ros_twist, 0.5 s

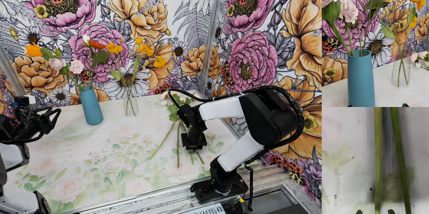R 185 -258 27, 12 -3 -99, -20 -98 0, 25. L 337 287 244, 82 -57 7, -57 -82 1, 45. Camera -284 7 633, 80 -20 -57, -25 -97 0

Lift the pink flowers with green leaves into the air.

right_twist: {linear: {x: -0.007, y: -0.003, z: -0.021}, angular: {x: -0.01, y: 0.04, z: 0.00}}
right_gripper: {position: 0.026}
left_twist: {linear: {x: 0.000, y: 0.000, z: 0.000}, angular: {x: 0.00, y: 0.00, z: 0.00}}
left_gripper: {position: 0.046}
